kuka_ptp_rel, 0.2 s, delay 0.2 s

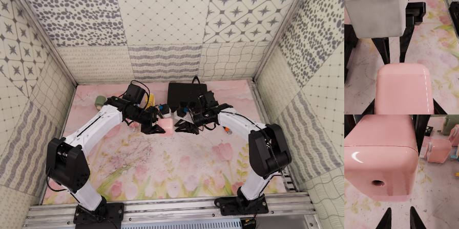R joints 20 101 69 -31 -54 -56, 316 -41 155, -4 85 -52, 100 2 -3, 23. L joints -28 99 84 -51 40 55, 304 28 201, -3 -73 -68, -100 3 2, 54. Camera -100 9 906, 55 -3 -84, -5 -100 0

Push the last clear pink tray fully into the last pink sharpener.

R: PTP_REL {A1 -1.35, A2 -0.19, A3 -0.16, A4 -1.63, A5 -0.73, A6 -2.24}
R: GRIP(29.8)
L: PTP_REL {A1 -0.23, A2 0.15, A3 0.31, A4 -0.13, A5 -0.07, A6 -0.21}
L: GRIP(36.0)
